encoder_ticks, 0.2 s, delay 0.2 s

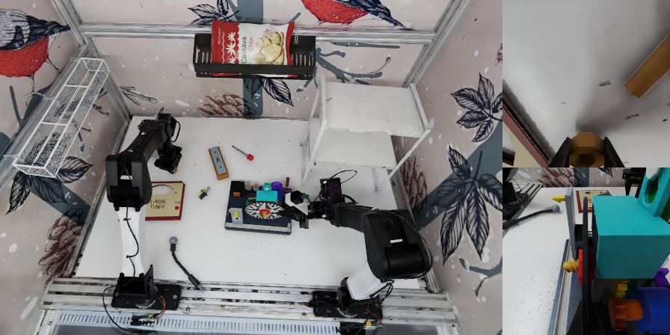R joints 10 94 35 2 -66 -55, 261 -102 85, 5 94 -34, 100 -5 0, 3. L joints 1 135 112 -66 -1 -74, 457 311 24, 0 3 -100, 96 -27 -1, 27. Camera -108 -19 932, 54 2 -84, 4 -100 0
2159,3115,2445,2073,1294,1417,3,2054,3585,3324,1298,2040,1209,27

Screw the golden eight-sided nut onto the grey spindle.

2160,3115,2445,2073,1294,1417,0,2054,3573,3336,1285,2043,1208,0
